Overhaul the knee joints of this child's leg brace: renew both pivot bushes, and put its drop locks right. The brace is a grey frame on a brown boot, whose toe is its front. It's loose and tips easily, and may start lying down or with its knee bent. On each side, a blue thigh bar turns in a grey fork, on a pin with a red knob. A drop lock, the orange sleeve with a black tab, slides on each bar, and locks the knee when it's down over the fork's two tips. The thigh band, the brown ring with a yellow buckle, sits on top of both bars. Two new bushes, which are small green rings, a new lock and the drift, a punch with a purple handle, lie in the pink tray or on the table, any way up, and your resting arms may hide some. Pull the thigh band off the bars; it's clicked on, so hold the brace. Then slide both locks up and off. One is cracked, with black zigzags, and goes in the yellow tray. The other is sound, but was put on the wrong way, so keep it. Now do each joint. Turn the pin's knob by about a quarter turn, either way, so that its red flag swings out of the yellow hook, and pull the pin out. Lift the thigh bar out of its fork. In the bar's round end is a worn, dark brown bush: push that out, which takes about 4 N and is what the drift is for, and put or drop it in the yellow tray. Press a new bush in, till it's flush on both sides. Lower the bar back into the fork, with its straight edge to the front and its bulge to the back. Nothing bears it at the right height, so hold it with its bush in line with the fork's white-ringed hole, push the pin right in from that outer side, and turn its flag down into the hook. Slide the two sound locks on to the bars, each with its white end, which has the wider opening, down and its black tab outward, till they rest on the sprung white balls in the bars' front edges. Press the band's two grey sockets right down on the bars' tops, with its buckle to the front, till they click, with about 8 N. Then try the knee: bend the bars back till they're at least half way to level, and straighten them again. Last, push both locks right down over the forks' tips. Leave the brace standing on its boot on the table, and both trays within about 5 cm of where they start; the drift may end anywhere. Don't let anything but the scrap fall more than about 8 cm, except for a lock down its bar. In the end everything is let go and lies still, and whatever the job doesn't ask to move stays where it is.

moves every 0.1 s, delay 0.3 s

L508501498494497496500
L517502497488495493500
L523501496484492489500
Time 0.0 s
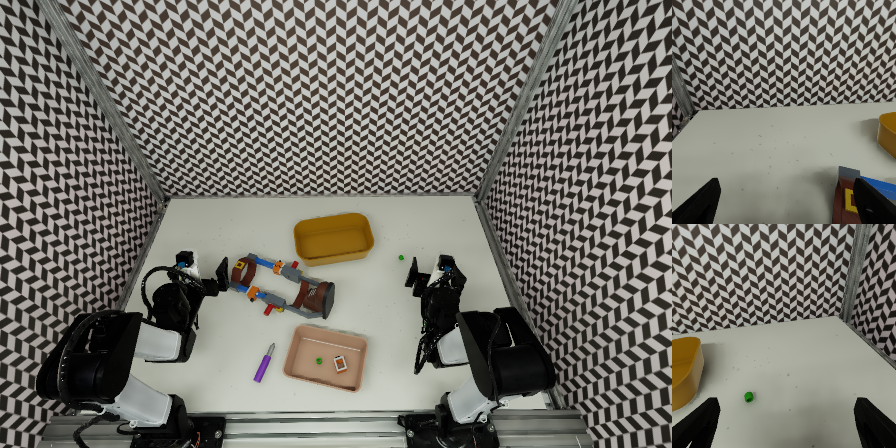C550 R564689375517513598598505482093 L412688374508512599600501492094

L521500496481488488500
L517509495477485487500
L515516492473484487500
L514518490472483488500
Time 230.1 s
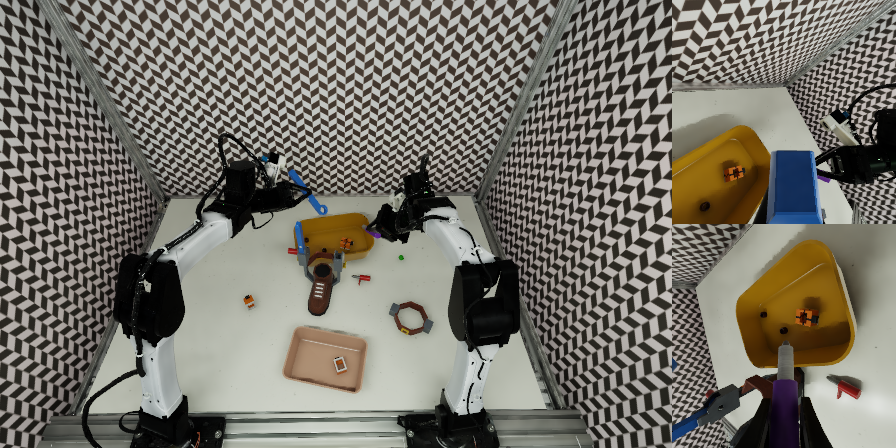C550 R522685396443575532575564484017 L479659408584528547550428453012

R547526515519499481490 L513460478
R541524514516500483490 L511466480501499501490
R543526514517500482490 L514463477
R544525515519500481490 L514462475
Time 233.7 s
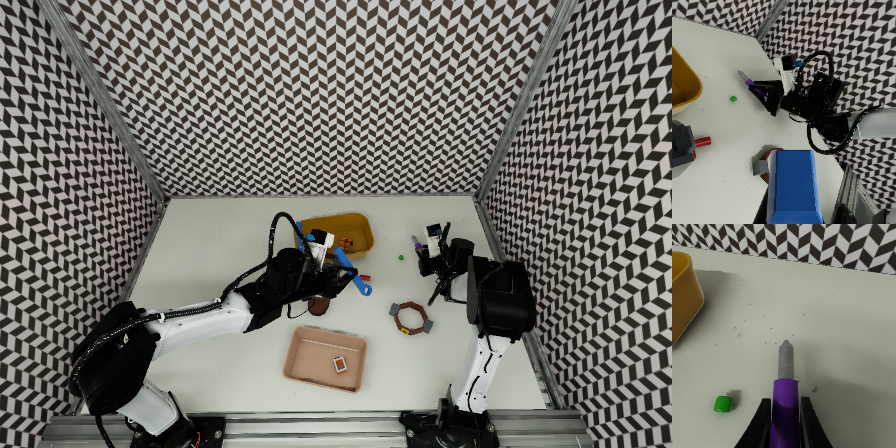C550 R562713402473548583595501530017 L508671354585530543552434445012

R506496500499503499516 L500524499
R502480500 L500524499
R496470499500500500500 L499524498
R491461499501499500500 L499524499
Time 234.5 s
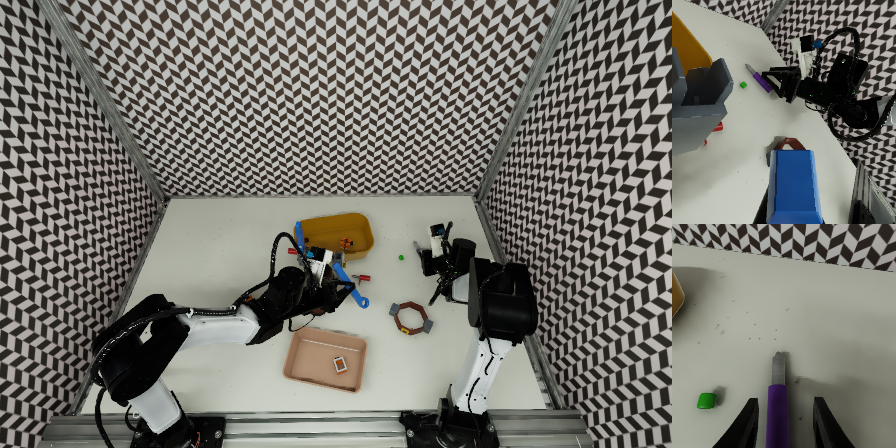C550 R566711402480550585597498524036 L507685352585530544552434445012

R477497489500499503500 L498511501
R477496488501499503500 L497513500
R476491491503498503500 L497516499
R483486497504499502500 L497514500
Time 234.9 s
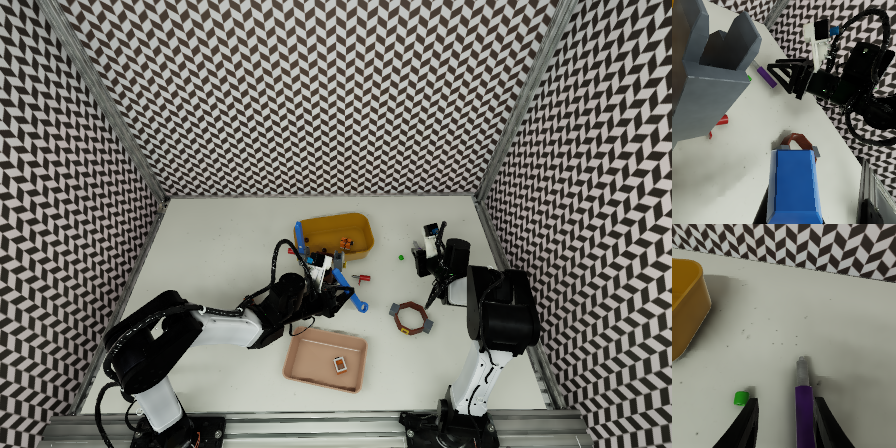C550 R560708398478550584597498526036 L507690352585529544551434445012

R487486499505499502500 L497512500
R488488500505499502500 L497512500
R487491499504499502500 L496514500
R486493499504499502500 L496516500
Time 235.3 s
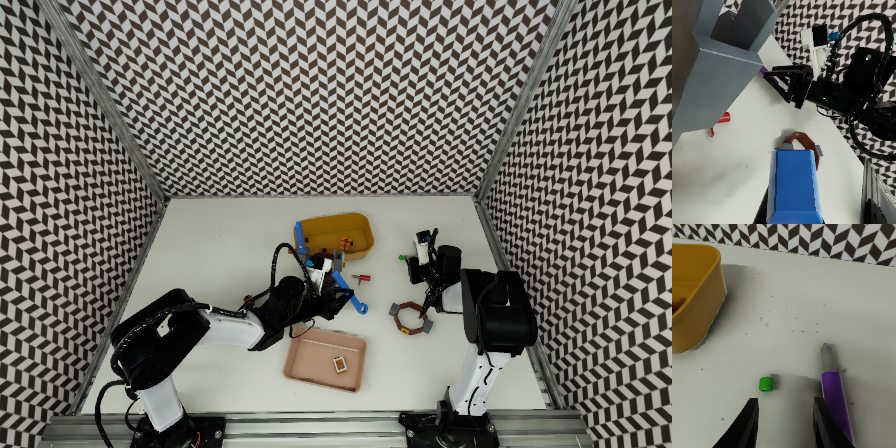C550 R555711395477551583596499527036 L507692352585529544551434444012

R486496499503499503500 L496516500
R487498499503499503500 L496514500
R489499500502499503500 L496511500
R491500500 L497508501
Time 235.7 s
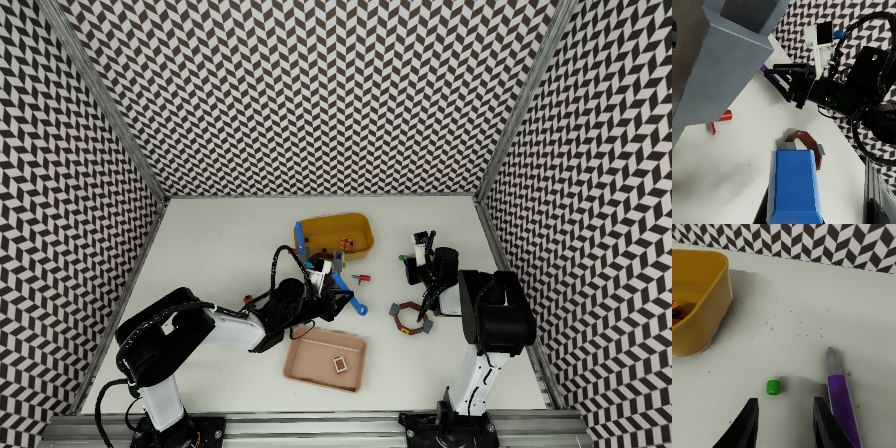C550 R553710394477548585596498527036 L506695352585528544551434444012

R493499500 L497508501
R493499499 L497508501
R493500499 L497509501
R494500499 L497508500
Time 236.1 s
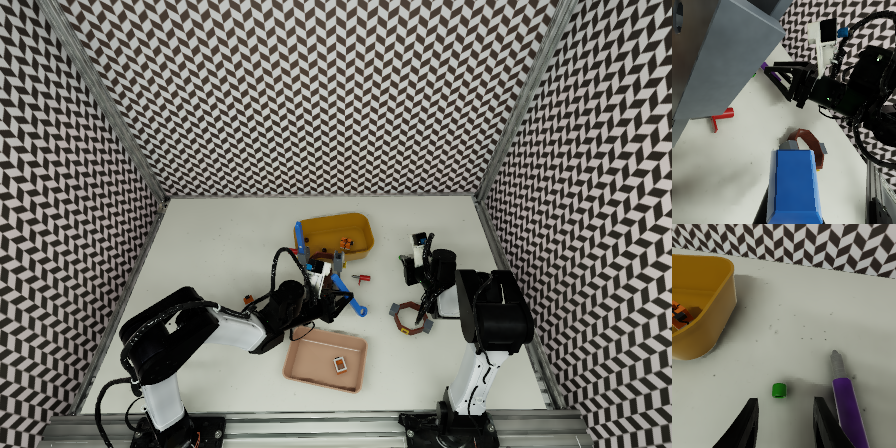C550 R551710394477546586596499527036 L506696351585528544551434444012

R496500499 L498504500
R498500499
L499499502
hold
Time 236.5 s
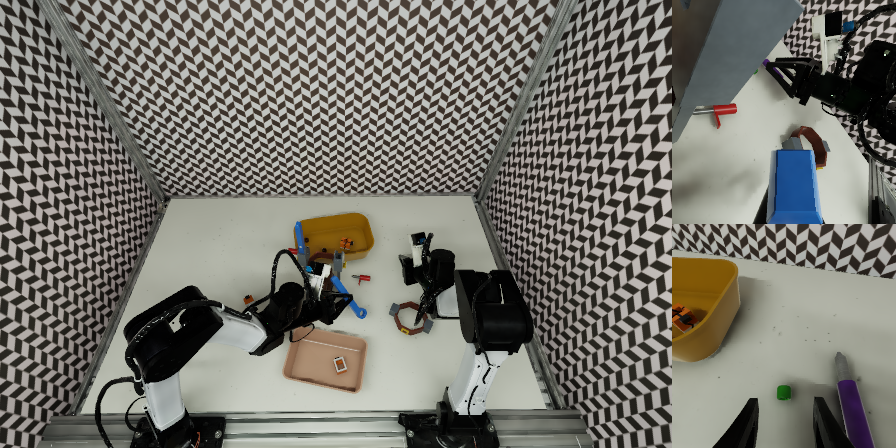C550 R550709394476545586596500527036 L506698351585528544551434444012

hold
hold
hold
hold
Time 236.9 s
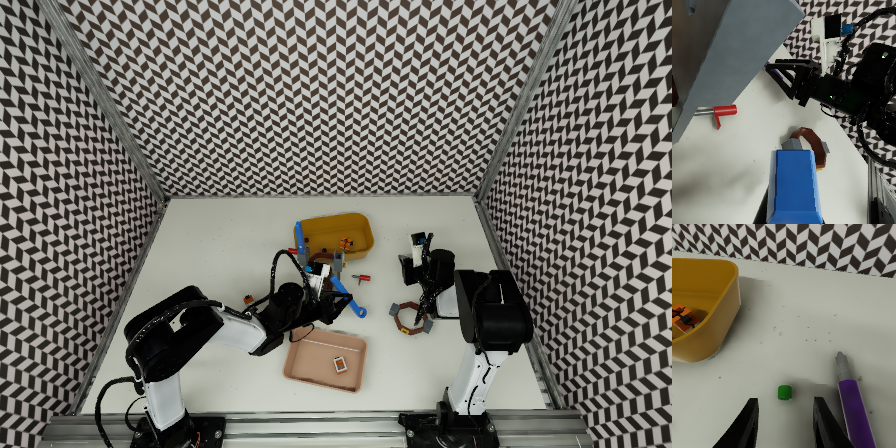C550 R550709394475545586596500527036 L506697351585527545551434445012

R497506504499499500500
R496513508499498500500
R495517511
R496514514
R497503514503498499500
R498498514505499499500
R499498512505499499500
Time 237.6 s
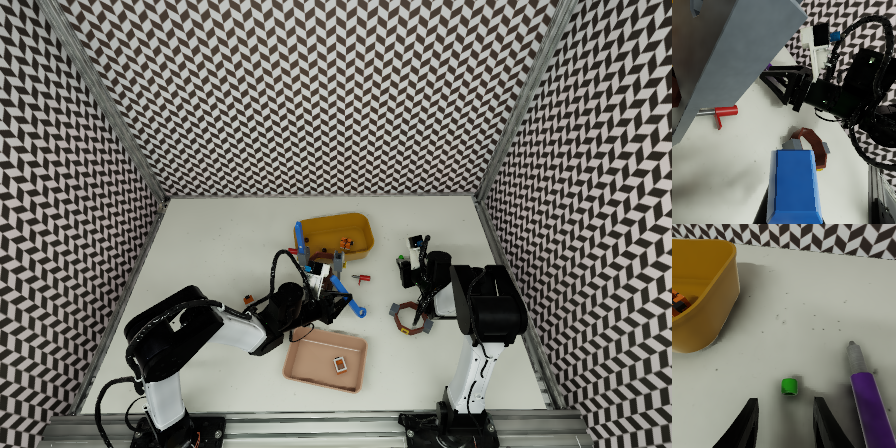C550 R549716394474549583596502529036 L506698351585527545551434445012

R499499510504499499500
R500501509503499499500
R500499509503499499500
R500500508504499499500
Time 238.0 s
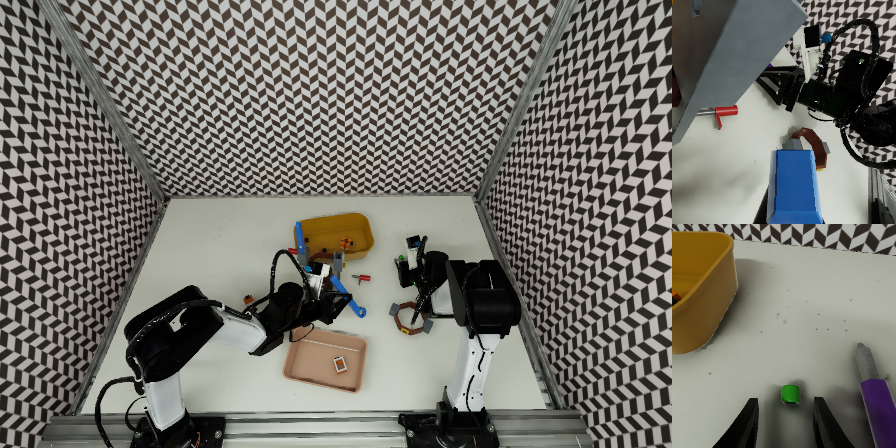C550 R548718396474549583596502529036 L506698351585528545551434445012

R500500507503500499500
R500500507503500499500
R500499507503500499500
R501498507503500499500
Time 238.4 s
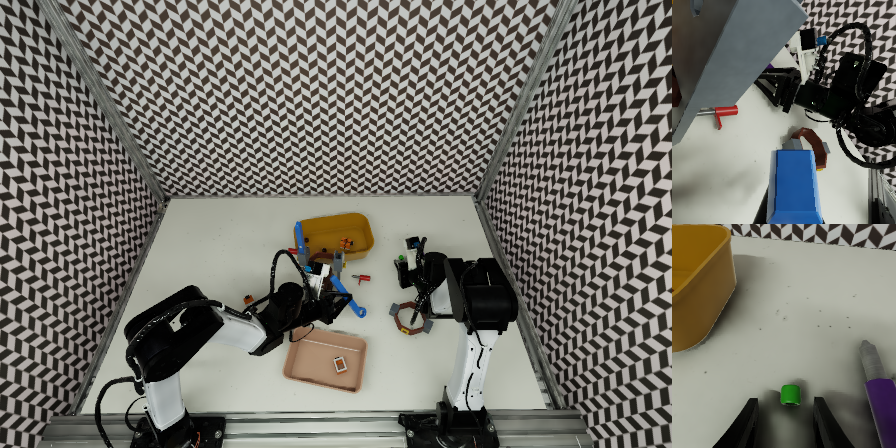C550 R548720397473548583595502530036 L506698351585528545551434445012

R501498507503500499500
R502498506
R502498506
R501498506
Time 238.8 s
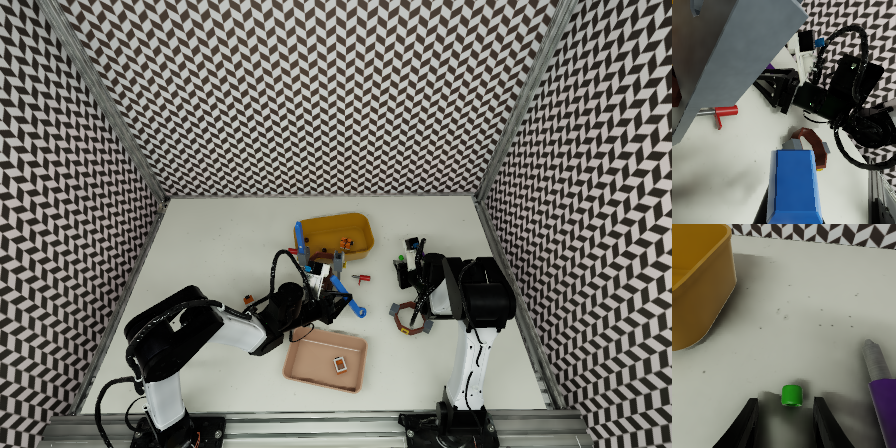C550 R548720397473548584595502530036 L506698351585528545551434445012

R501498506
R501498505
R501498503
R501498502
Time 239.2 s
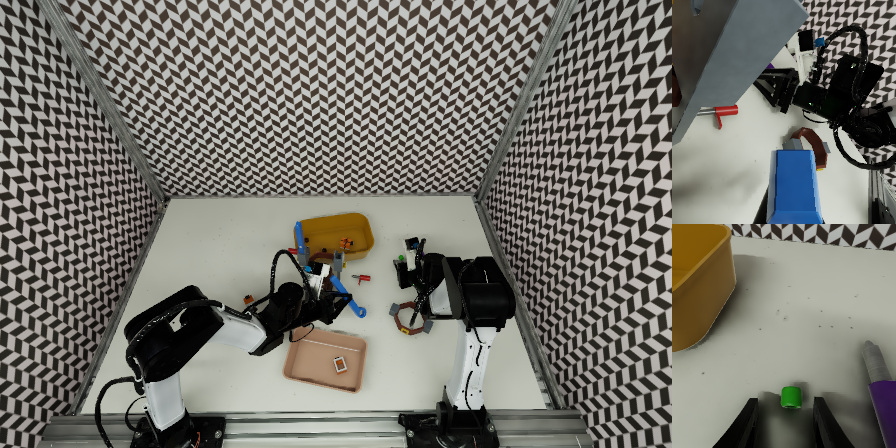C550 R548720397473547584595501530036 L506698351585528545551434445012

R501499501
hold
hold
hold
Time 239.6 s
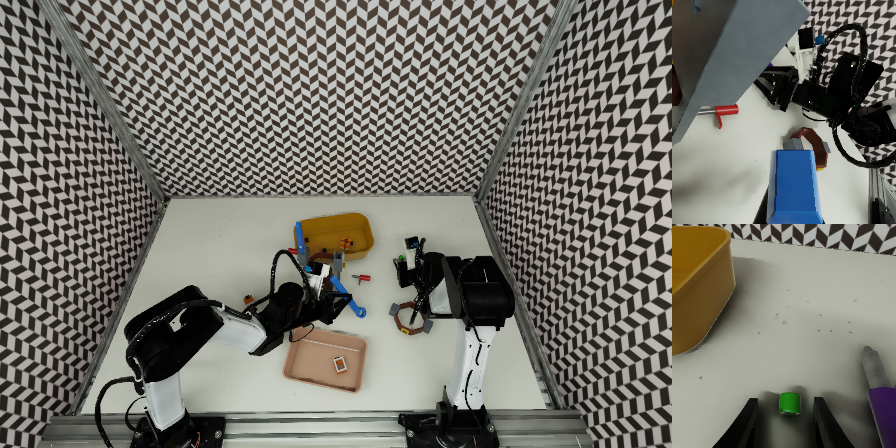C550 R548720398473546584595501530036 L506698351585528545551434445012

hold
R501500500500500500464
R501500500500500500464
R501500500500500500485
R500500500500500500487
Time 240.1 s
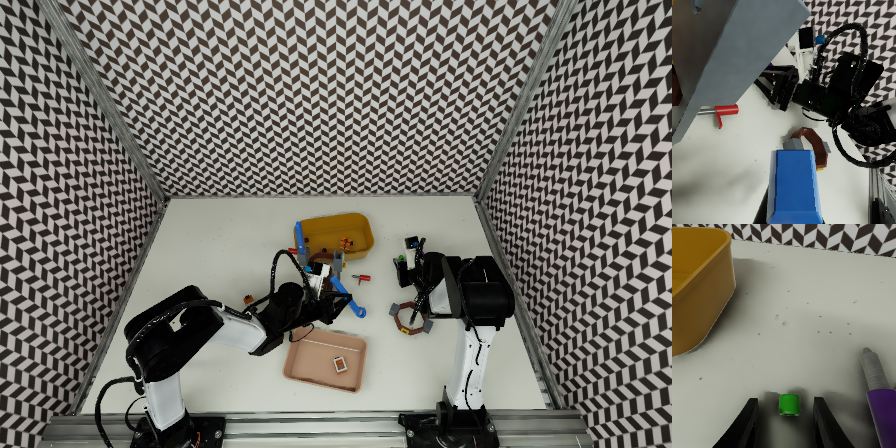C550 R548720398473546584595500530025 L506698351585528545551434445012

R500491499499500501487
R500482499499500501487
R499476497496501503490
R497470495494501505490
R494473490489501509490
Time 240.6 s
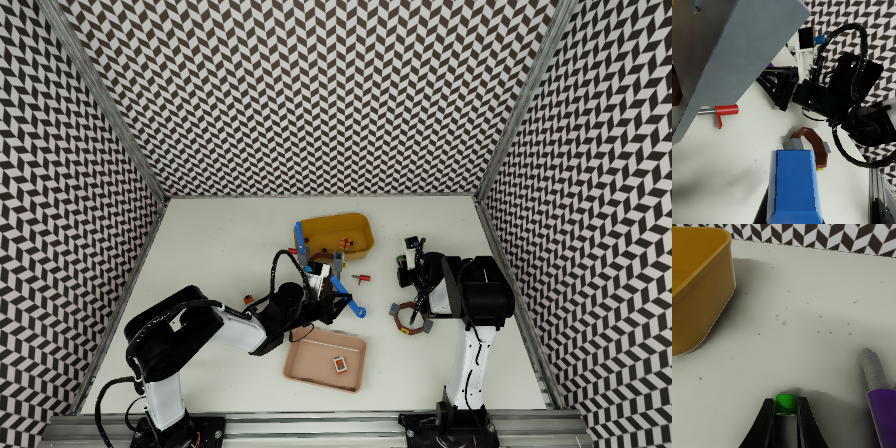C550 R548720398473546584595500530014 L506698351585528545551434445012

R492480483483502512490
R488487472478502516490
R486490465475503518490
R483492458473503519490
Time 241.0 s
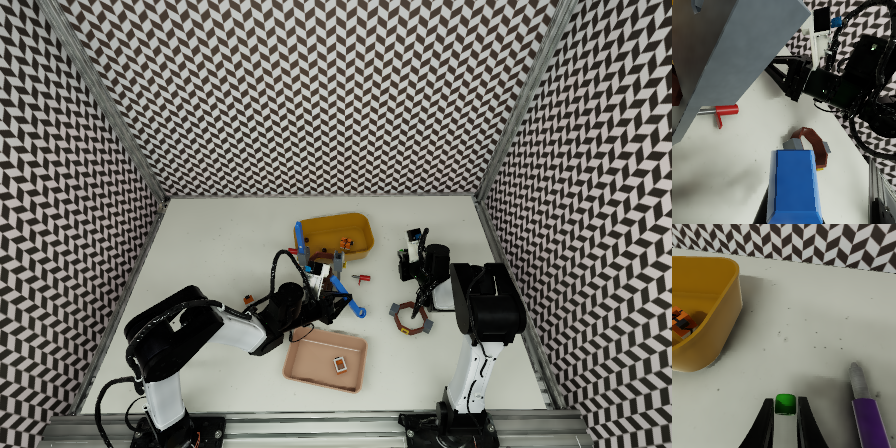C550 R547711398472548583596504529014 L506698351585528545551434445012

R480493453472503519490
R478494449472503519490
R477495446473503519490
R483500457478502515490
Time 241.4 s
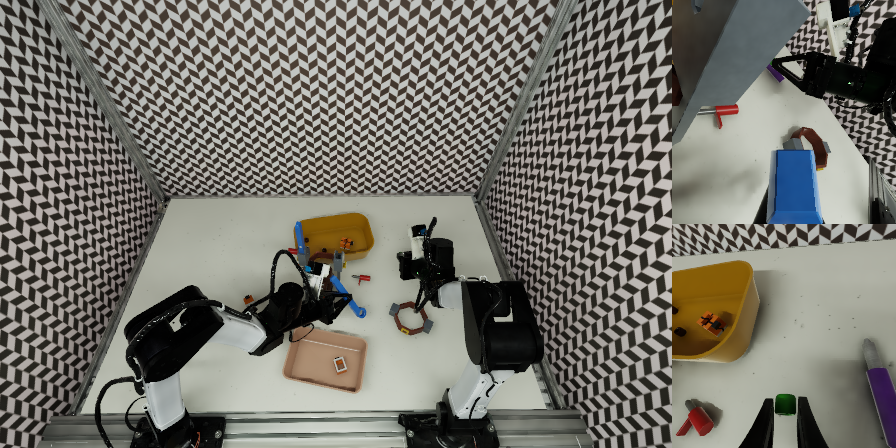C550 R545706390467558575594523524014 L506698351585528545551434445012

R483503454477502514490
R482506449475502515490
R483505454479501513490
R481503451479502514490
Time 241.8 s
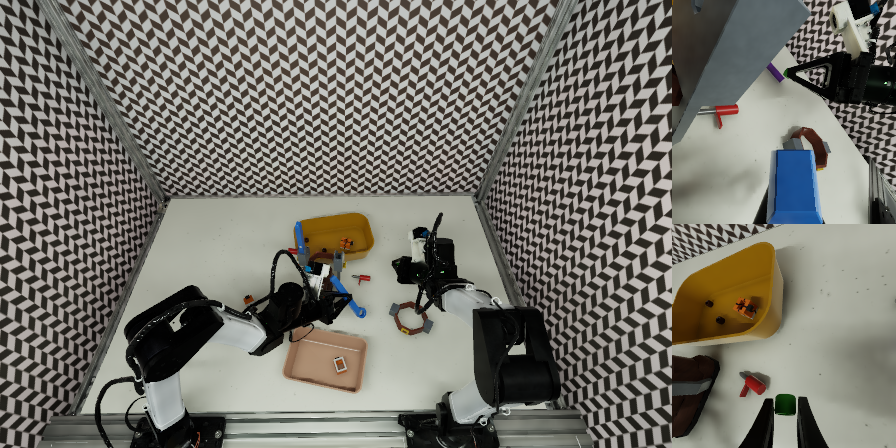C550 R540702380460565565590540516014 L506698351585528545551434445012

R480505448476502515490
R482506454479501513490
R481505453478502514490
R480507450476502515490
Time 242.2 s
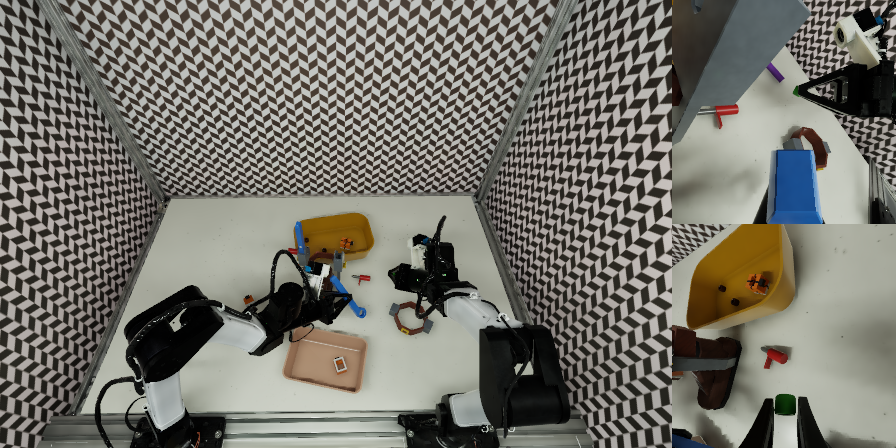C550 R536701372455569557586550508014 L506698351585528545551434445012

R477508445473502517490
R476507446472503518490
R476508450471503518490
R477509454471503518490
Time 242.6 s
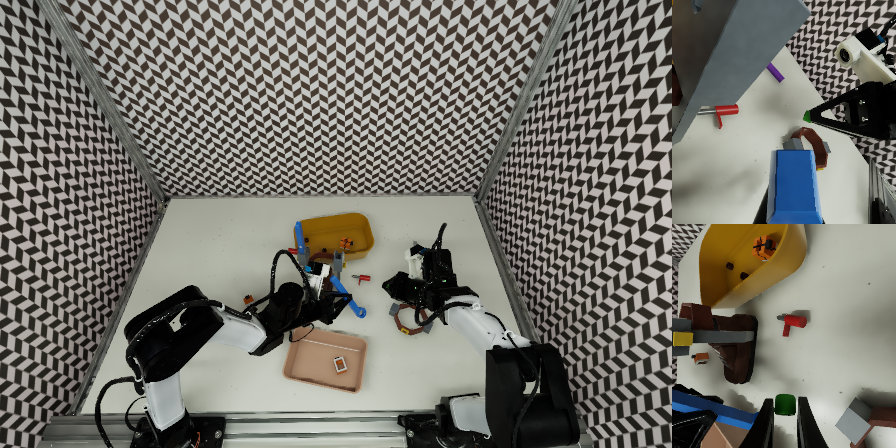C550 R531701362448571547580560498014 L506698351585528545551434445012

R483508464477502514490
R485508469478502514490
R485508473478502514490
R487508476481501511490
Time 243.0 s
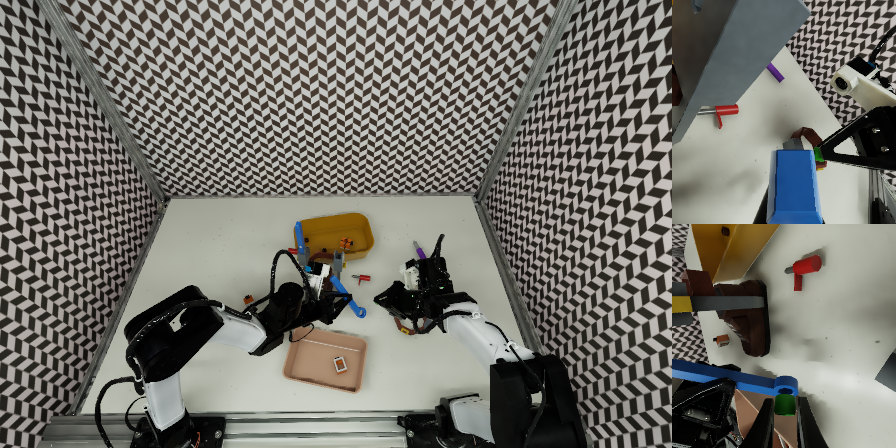C550 R524702351438571534569570482014 L506698351585528545551434445012

R488511480483500510490
R489511484485500508490
R490510486487500507490
R490509489490499506490
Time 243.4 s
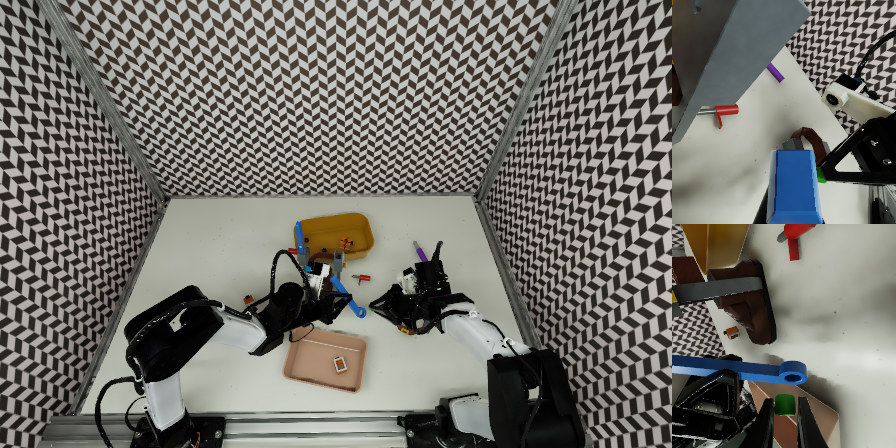C550 R520704346430567525560574468014 L506698351585528545551434445012

R491507491493499505490
R491508493494499504490
R492508493495499503490
R493507492495499503490
